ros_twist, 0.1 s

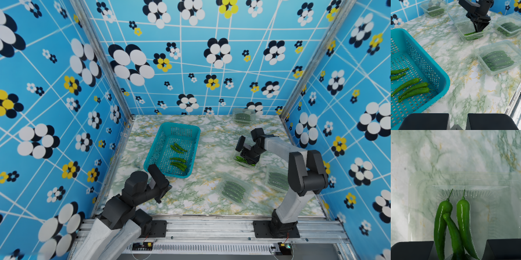R 338 -256 25, 16 28 -95, 91 -42 3, 17. L 132 181 174, 55 -66 -52, -77 -64 -1, 0. Camera -123 60 875, 64 1 -77, 0 -100 -1

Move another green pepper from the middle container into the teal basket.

right_twist: {linear: {x: 0.003, y: -0.003, z: 0.003}, angular: {x: 0.00, y: 0.00, z: 0.00}}
right_gripper: {position: 0.010}
left_twist: {linear: {x: 0.000, y: 0.000, z: 0.000}, angular: {x: 0.00, y: 0.00, z: 0.00}}
left_gripper: {position: 0.000}
